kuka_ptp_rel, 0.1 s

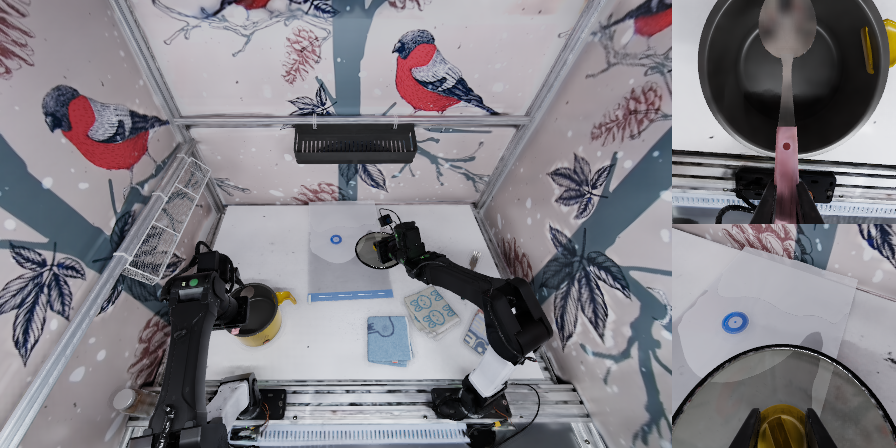R joints 26 100 64 2 0 -1, 449 -87 137, 73 37 -58, 45 -90 0, 27. L joints 9 62 66 -87 2 4, 162 322 191, 11 -1 -99, 9 -100 2, 15. Camera -98 64 897, 64 0 -77, -1 -100 0

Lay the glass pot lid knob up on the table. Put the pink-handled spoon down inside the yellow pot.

R: PTP_REL {A1 -3.17, A2 0.94, A3 -0.52, A4 1.44, A5 -0.36, A6 -0.01}
R: GRIP(0.0)
L: PTP_REL {A1 -0.65, A2 1.71, A3 -2.50, A4 2.24, A5 -0.16, A6 -0.35}
L: GRIP(0.0)
